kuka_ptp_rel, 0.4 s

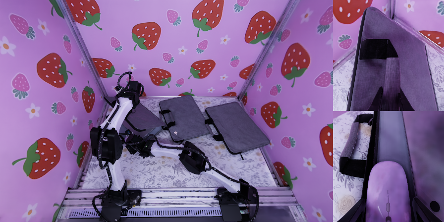R joints 66 154 126 -15 17 15, 317 292 19, 54 52 -66, 69 -72 0, 68. L joints -10 109 104 -55 -35 -44, 470 320 227, 49 49 -72, 69 -72 -2, 19. Camera -123 63 879, 64 0 -77, -1 -100 -1

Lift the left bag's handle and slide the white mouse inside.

R: PTP_REL {A1 2.07, A2 -8.93, A3 -15.09, A4 5.67, A5 1.57, A6 1.42}
R: GRIP(68.1)
L: PTP_REL {A1 0.18, A2 -0.03, A3 0.06, A4 -0.25, A5 -0.04, A6 0.03}
L: GRIP(13.3)
